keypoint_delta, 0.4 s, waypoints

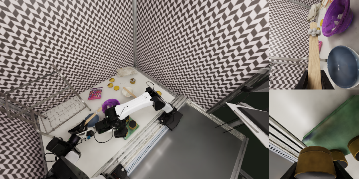R -81 661 175, 15 99 -3, -4 4 100, 62. L -347 628 220, 16 18 97, 30 93 -22, 19. Camera 765, 0 77 64, 100 0 0

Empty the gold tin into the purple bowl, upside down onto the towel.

R500542505511499543516495462 L500500500494482504506518496
